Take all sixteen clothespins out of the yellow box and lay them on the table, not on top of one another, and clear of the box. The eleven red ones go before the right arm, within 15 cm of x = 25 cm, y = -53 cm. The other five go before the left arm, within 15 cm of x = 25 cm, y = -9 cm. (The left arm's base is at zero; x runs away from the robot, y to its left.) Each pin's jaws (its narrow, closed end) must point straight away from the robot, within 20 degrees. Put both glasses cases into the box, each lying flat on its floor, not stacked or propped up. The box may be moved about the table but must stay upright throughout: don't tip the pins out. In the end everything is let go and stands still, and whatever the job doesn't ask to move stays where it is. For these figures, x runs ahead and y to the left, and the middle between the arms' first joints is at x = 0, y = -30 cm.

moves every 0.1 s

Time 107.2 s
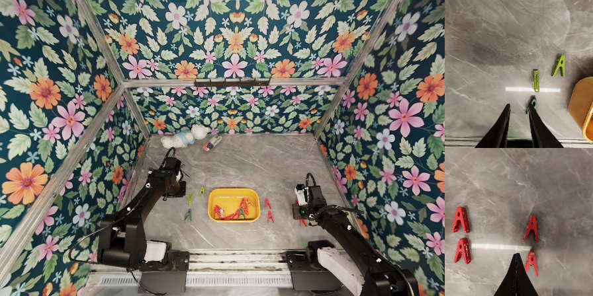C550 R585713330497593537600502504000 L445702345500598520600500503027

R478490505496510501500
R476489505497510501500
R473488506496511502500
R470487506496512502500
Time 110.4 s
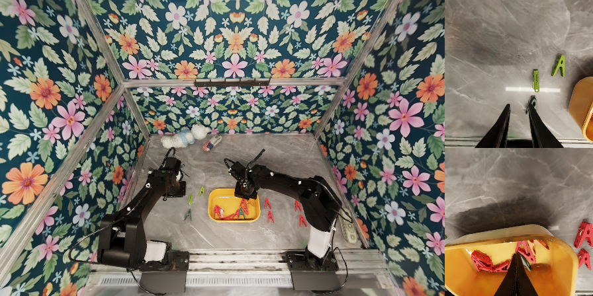C550 R523712345492599510597510478000 L445702345500598520600500503027

R504510495497501495500
R503507496498501496500
R504505496498501496500
R504504495499501497500
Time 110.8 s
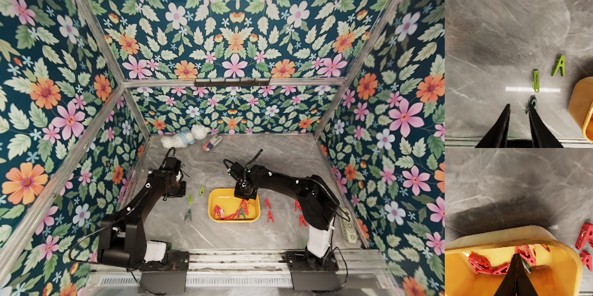C550 R523713345494599508597508477000 L445702345500598520600500503027

R504504495499501497500
R504504495499501497500
R504504495498501497500
R504504496499501497500
R504504496499501497500
R504502498
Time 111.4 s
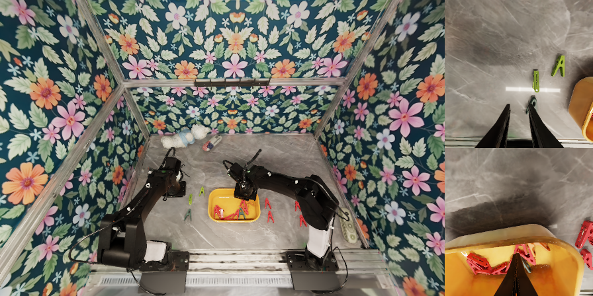C550 R523714345495600507597507477000 L445702345500598520600500503027

R504502499
R504502500
R503501500
R502501500
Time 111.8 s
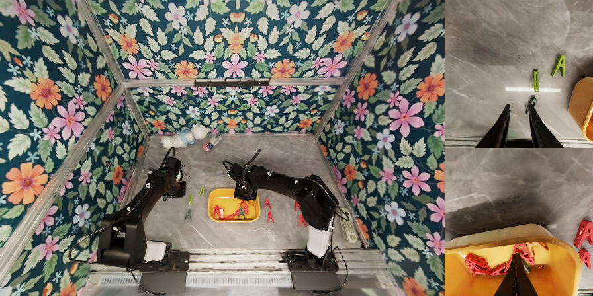C550 R524714344496600508597506477000 L445702345500598520600500503027

R502501500
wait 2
R501507499
R501513498499500499500
R501519499498500498500
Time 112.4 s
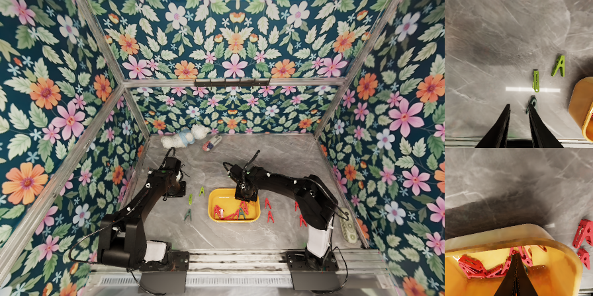C550 R525716343498600506597503476000 L445702345500598520600500503027

R498522501497500497500
R497519503
R496515504499500499500
R494507505
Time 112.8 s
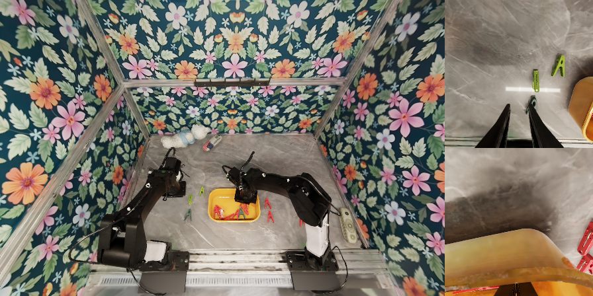C550 R526721342502600502597499477000 L445702345500598520600500503027

R494507505
R490507504
R485507502
R481506501
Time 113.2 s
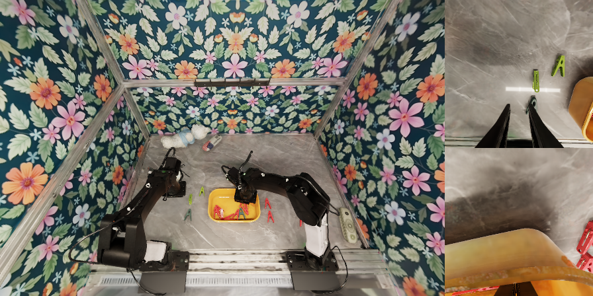C550 R526721342504600502597496476000 L445702345500598520600500503027

R479507500
R478507499500500503500
R480507499500500504500
R479507498499500504500
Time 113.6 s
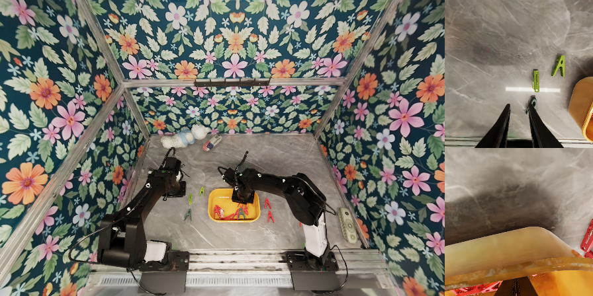C550 R523721342506600503597495476000 L445702345500598520600500503027

R479507497499500504500
R477507497499500505500
R479507496499500505500
R482507497499500505500
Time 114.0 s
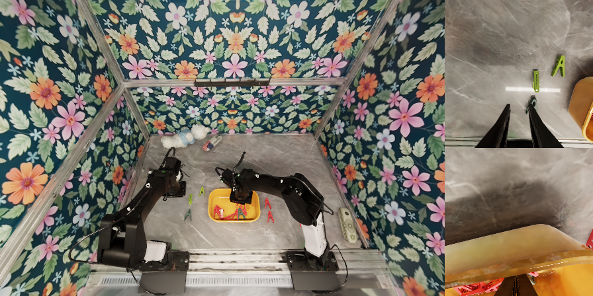C550 R521721342506600504597495476000 L445702345500598520600500503027

R484507498499499505500
R485507498499499505500
R485507498498499505500
R485507498498499504500
R485507498498499504500
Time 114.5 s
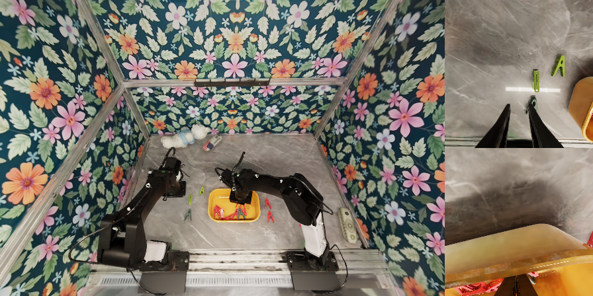C550 R521721342506600504597495475000 L445702345500598520600500503027

R485507498499499505500
R486507498499499505500
R486507498499499505500
R486507497499499505500
R486501498500499508500
R486495499501499511500
R487489503508499512500
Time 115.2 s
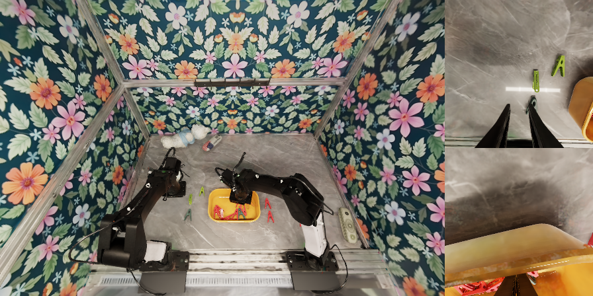C550 R521721342505600505597497475000 L445702345500598520600500503027

R488483507514499512500
R488482510517500510528
R488481513518501507528
R488482515515501506518
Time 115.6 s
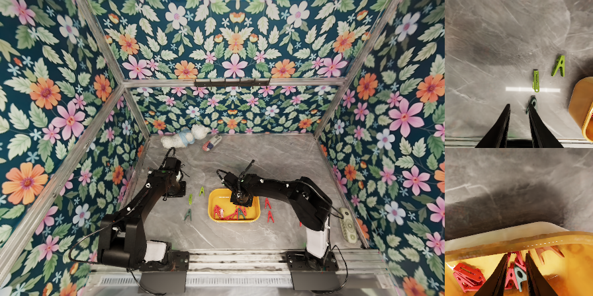C550 R520720342500599516597504476028 L445702345500598520600500503027

R490484513511501505500
R492485510508501505500
R493486508506501505500
R493486506505500505500
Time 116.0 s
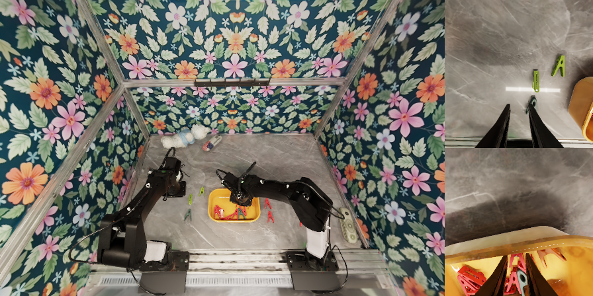C550 R519720344500598520597506475028 L445702345500598520600500503027

R493486505504500505500
R494487505504500504500
R496492503502500503500
R498498501
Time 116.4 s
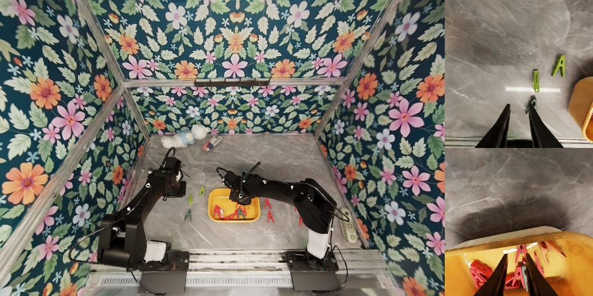C550 R518716345496597524596510476028 L445702345500598520600500503027

hold
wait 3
R502505501499498497500
R504510504498496494500
R505518504497496492500
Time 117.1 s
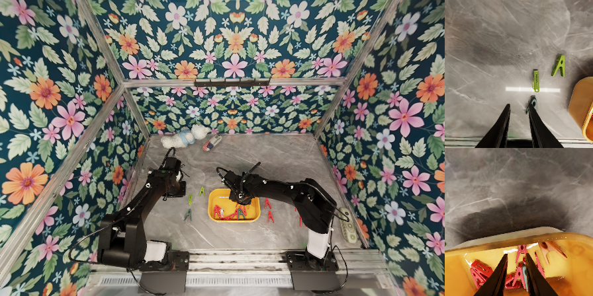C550 R518717346496597524597510476028 L445702345500598520600500503027

R505525505496496490500
R506525504495497491500
R505521503496497492500
R504513503497498494500
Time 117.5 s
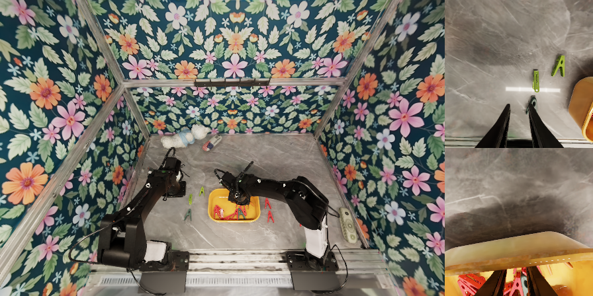C550 R518721346501598521598504479028 L445702345500598520600500503027

R505513502498498495500
R505513502498499496500
R505513502498499496500
R505513502498499496481
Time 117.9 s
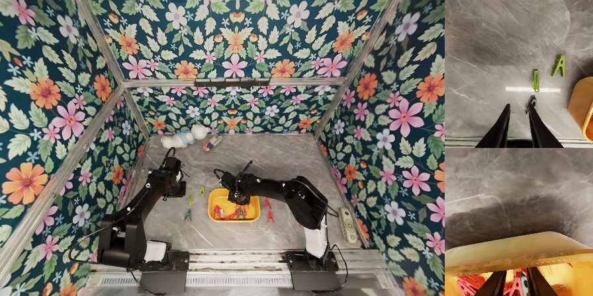C550 R518721346501598520598503479028 L445702345500598520600500503027

R505513502498499496481
R502513502498499497490
R503513500498499497500
R503506500499499499500
R503499500500499500500
R503484500503499504500
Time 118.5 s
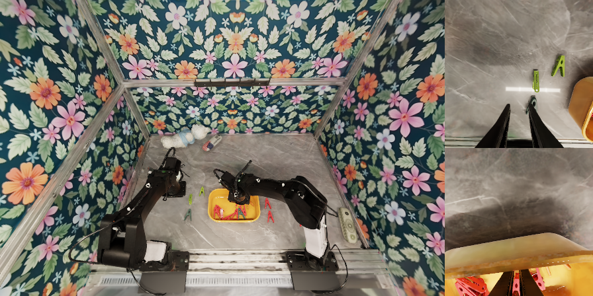C550 R518721346502598521598502480008 L445702345500598520600500503027

R503470501505500507500
R502455501508500510500
R498445504510500513500
R499454503508500511500
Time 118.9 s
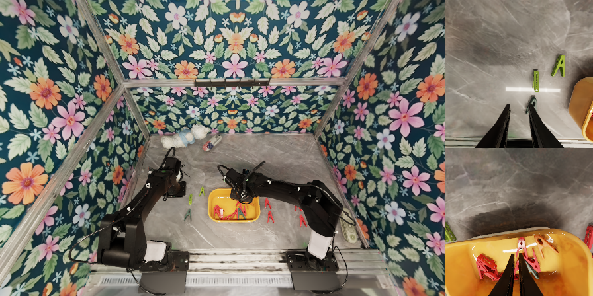C550 R518711346494596528597512480007 L445702345500598520600500503027

R501467502506500508500
R502484500502500503500
R503494499
R503497500
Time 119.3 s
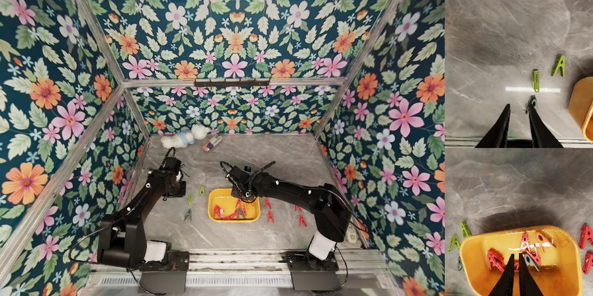C550 R518703347489594532596518481007 L445702345500598520600500503027

R502497500
R502497500
R502497500
R501497501
R501497501
R500497500
R499498500
hold
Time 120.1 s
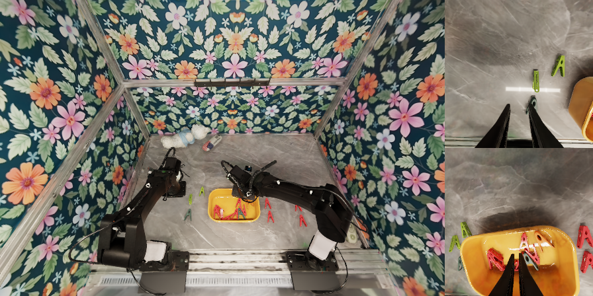C550 R519702347489594532596518480007 L445702345500598520600500503027

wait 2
R503495500 L507500500500499499506
R508489500 L514500500500498499506
R522488500499499499500 L525500500501496498500
R535490500498499497500 L534500501501494497500
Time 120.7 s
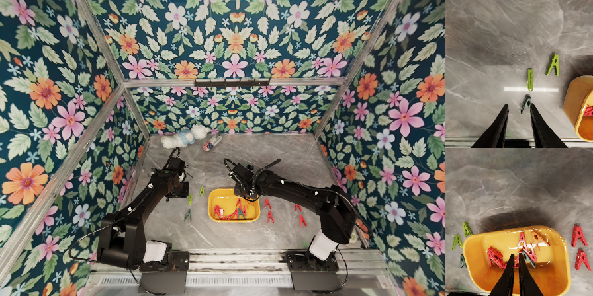C550 R521700347488594532596519481007 L448702345501598520600499503032

R534497499497499496500 L528500502501493497500
R537505496496498495500 L525500503500492497500
R538509495495498495500 L525500505501491497500
R542510495495498495500 L529499505501492497500
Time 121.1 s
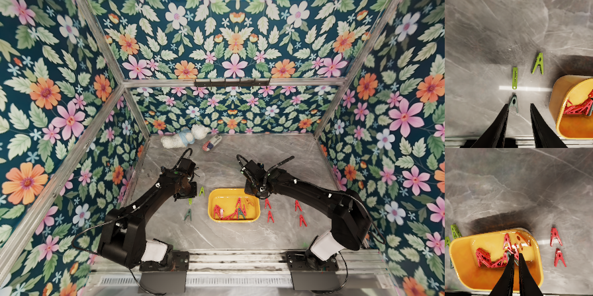C550 R535699347492595530597515479007 L459702344504598519600495507032

R544507497496498495500 L533500505502492497500
R544507496496497495500 L535499505502491497500
R537507496496496495500 L531500505502491497500
R537508496496496495500 L534500506502490496500
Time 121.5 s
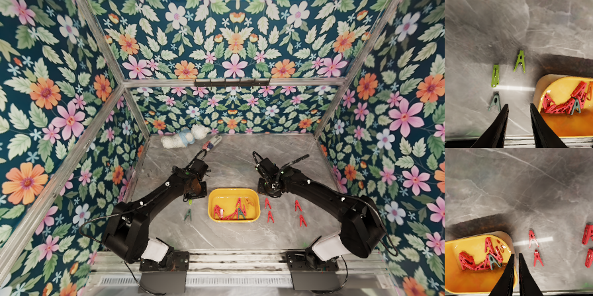C550 R548699348495596527597511478007 L470702344506598519599491510032

R537508496496496496500 L537500506503489496500
R532508495496497496500 L534500506503490497500
R530506496496497497500 L536499506503490497500
R529506496496496497500 L537500507503489497500
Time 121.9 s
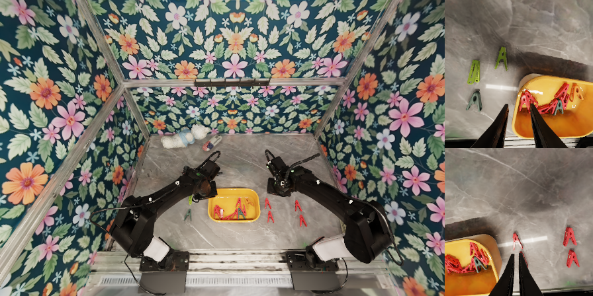C550 R560700348499597525597507478007 L483702344509597521598487518032

R529507496496496497500 L538500507503490497500
R530507495496497496500 L540501506503489496500
R527508495496497496500 L540500506503489496500
R527509495496497497500 L543500506504489496500
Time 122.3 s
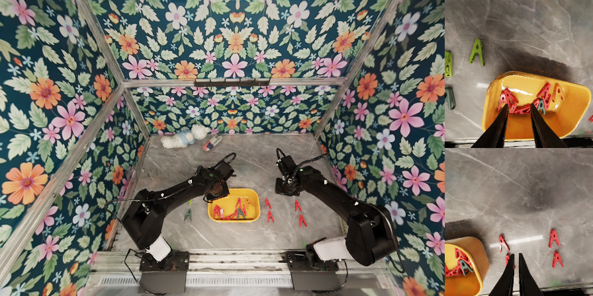C550 R569701347501597523598504479007 L494702344512597522596483523032

R519508496496497498500 L530501506503491497500
R514506496497497498500 L530501506503490497500
R511505496497497499500 L532502506503490498500
R511505496497498499500 L538501506504491498500
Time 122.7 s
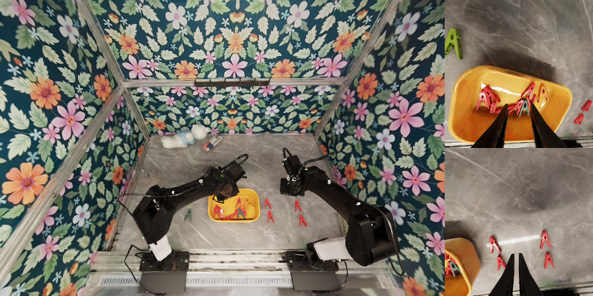C550 R576702347503598521598501480007 L508702345514596525593478530032

R509505496497499499500 L542502504503491497500
R503505496 L541502504503490497500
R500504496 L532503505503491498500
R500504496 L532505504503491498500
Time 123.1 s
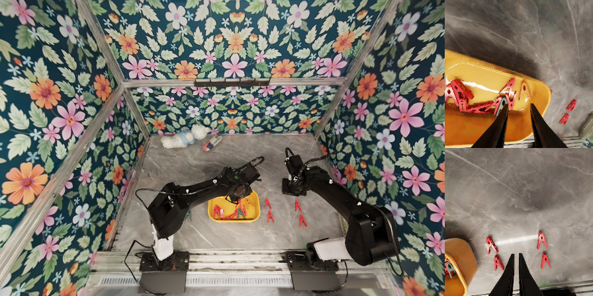C550 R577702347504598520598501480007 L521702345517595528590474535032

R500504496 L530507504503491499500
R500504496 L526507505503492500500
R500504497 L516515503501494502500
R500504497 L505521503500495505500
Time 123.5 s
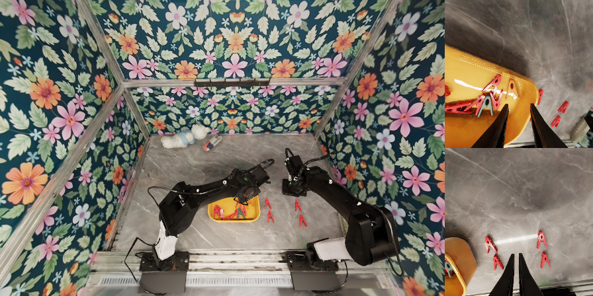C550 R577702347504598519598500481007 L529703345517594530587472539032

R500502499 L501524503499496506500
R500502499 L501522503499498506500
L502518502500498505500
L501512502501499504500
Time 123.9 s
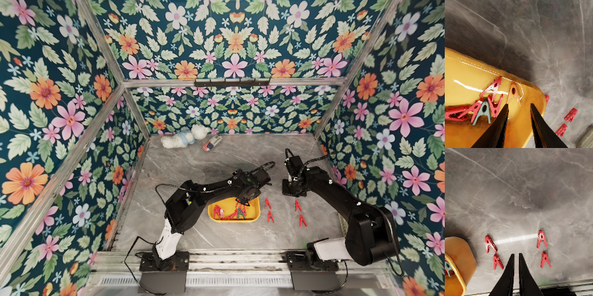C550 R577703346503598519598500481007 L530709345513595528588476542032

L501511501501499504500
L500512501501499504500
L499514501500499504500
L499515501500499505500
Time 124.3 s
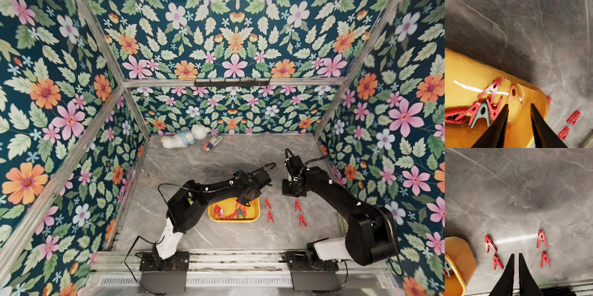C550 R577703346503598519598500481007 L530711345512596527588477542032

L499515501500500504500
L499512501501500504500
L499509501501500503500
L499508501501500503500
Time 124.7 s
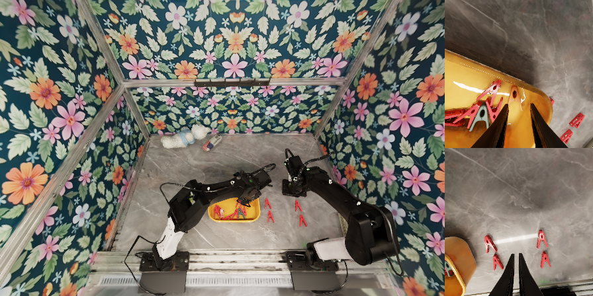C550 R577703346504598519598500481007 L530712345511596527588478542032

L499507501501500503500
L499507501501500503500
L499507501501500503500
L499506501
L499503501
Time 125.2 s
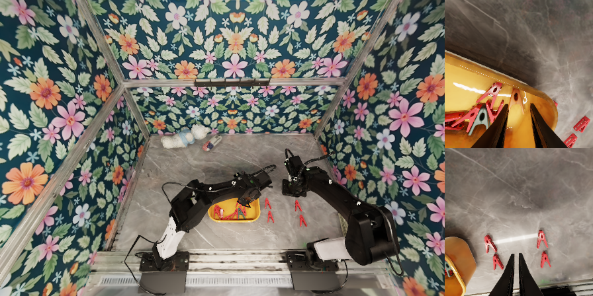C550 R577703346504598519598500481007 L530714345508596527588480542032

hold
hold
hold
hold
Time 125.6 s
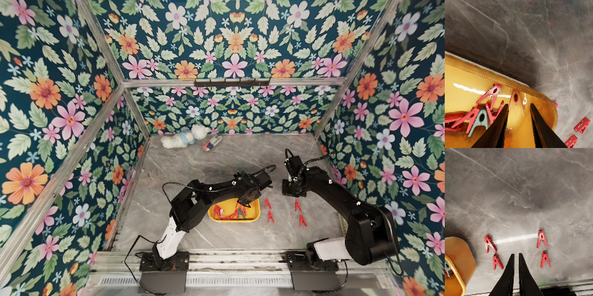C550 R577703346504598518598500481007 L530714346508596528588480542032

hold
L500506500499501501500
L499511501499502502500
L499519501498502503500
L499524501497502504500
L499522501497502504500
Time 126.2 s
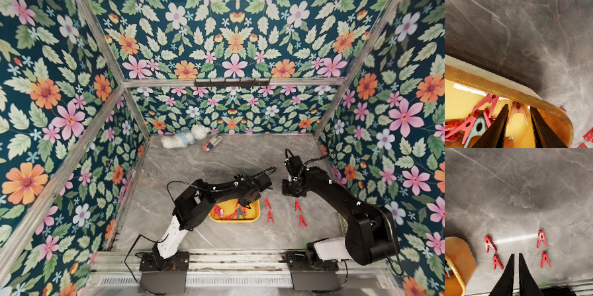C550 R577703346504598518598500481007 L530719346505596526589484542032

L500517502498502503500
L500508502
L500502502
L500501502499501500480
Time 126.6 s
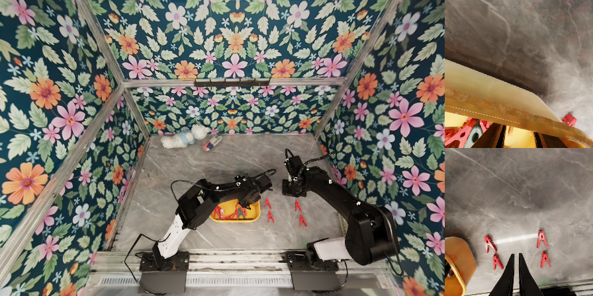C550 R577703346504598518598500481007 L529723346503597524590487541028

L500502502499500500480
L500502502499500500489
L498503500499500500491
L498496500500500499491
L499490499501501498491
L499475499503501495490
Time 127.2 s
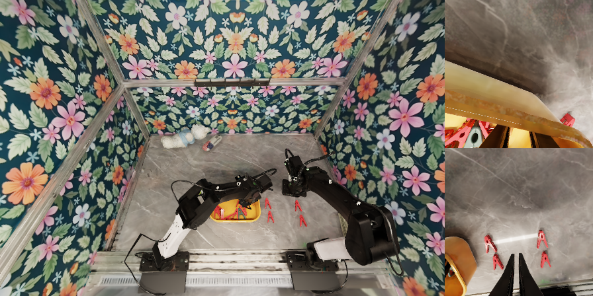C550 R577703346504598518598500481007 L530723346503597525590486541022

L500459499505501492490
L500444500506500489490
L501435501508500487490
L499448500506500489490
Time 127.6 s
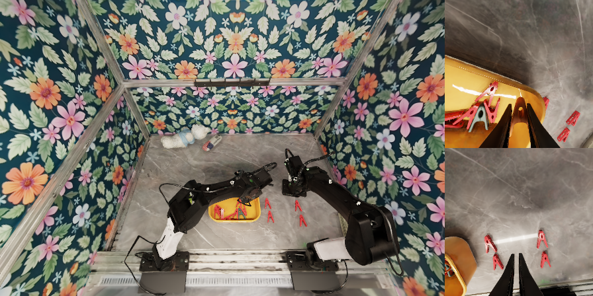C550 R577703346504598518598500481007 L531708347514594531588474539022

L496464497504500493490
L494483496501500497490
L494493496
L494495496
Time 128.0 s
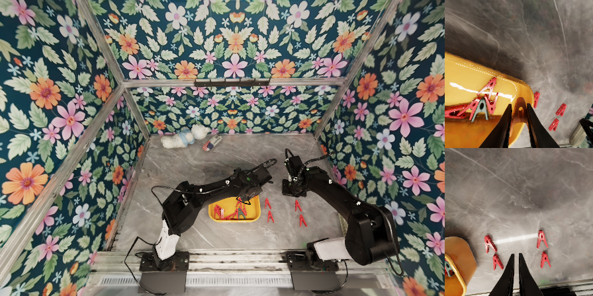C550 R577703346504598518598500481007 L531703347517593533587470539022

L495494496
L495494496
L495494496
L497493497
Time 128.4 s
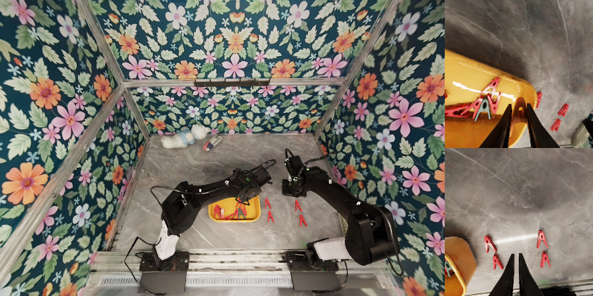C550 R577703346504598518598500481007 L530703346516593533588471539022

L499493499
L500495499
hold
hold
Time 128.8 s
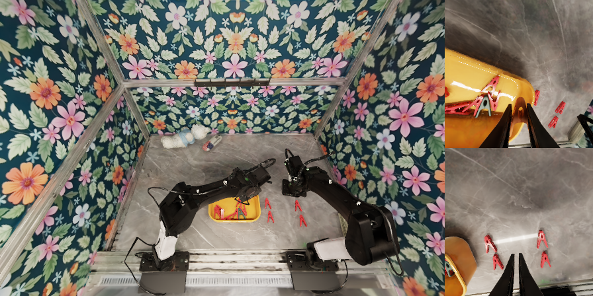C550 R577703346504598518598500481007 L530701346518593533587470538022

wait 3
L497494500
L493488500500501500490
L485482500501503501490
L478478501501504501490
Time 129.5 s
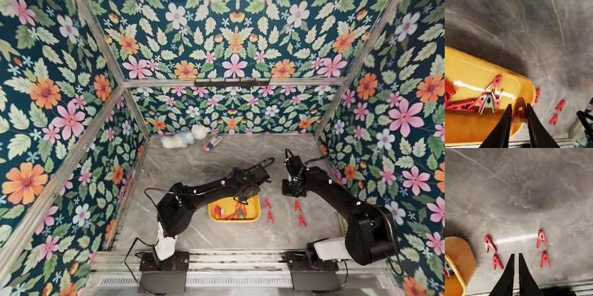C550 R577703346504598518598500481007 L529699345518593532588470537022

R493500500501500501525 L469486501501505502490
R486500500501500501525 L465496501501506503490
R473499500502500502513 L462504499501507504490
R461499501503500503500 L463505500501508503490
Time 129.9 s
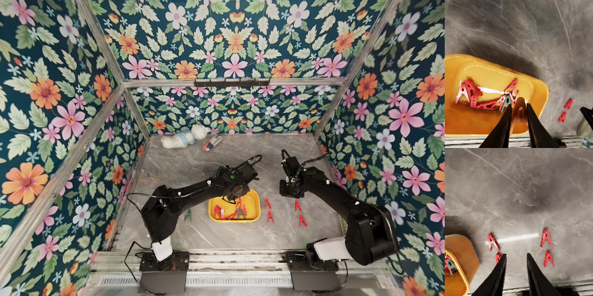C550 R574703345503598518598501482031 L517696345516593532590473534022

R455498503504501504500 L465503502502508501490
R454496506505503504500 L465501504503509500490
R467493508506505504500 L478499505503508499490
R466491510507505504500 L478499505503508500490
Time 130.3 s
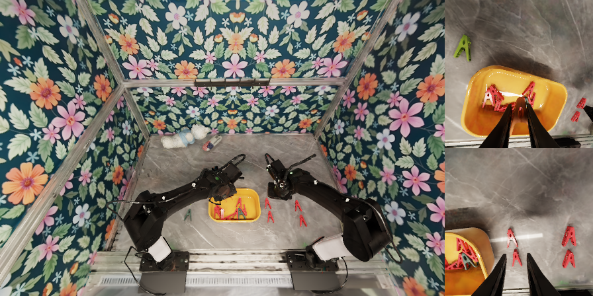C550 R560705344499598519599504485031 L502697344516594531593475528022

R463491510507505504500 L475501504503509500490
R465492509506504503500 L475502503503507501490
R462492509506504504500 L472501503503508501490
R461492509506505504500 L472500504504509500490
